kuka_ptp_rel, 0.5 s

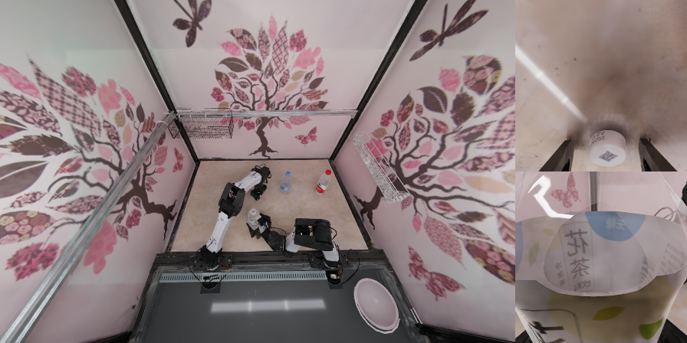R joints 78 117 32 79 39 4, 190 84 86, 78 62 -9, 62 -78 0, 91. L joints -33 138 115 -68 1 -90, 388 57 15, -1 1 -100, 84 -54 -1, 55. Camera -126 63 894, 64 0 -77, -1 -100 -1

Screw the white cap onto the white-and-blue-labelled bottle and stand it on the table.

R: PTP_REL {A1 -0.27, A2 -0.10, A3 0.02, A4 -0.12, A5 -0.30, A6 -0.08}
R: GRIP(90.9)
L: PTP_REL {A1 0.04, A2 0.13, A3 0.11, A4 0.05, A5 -0.01, A6 -0.31}
L: GRIP(53.1)
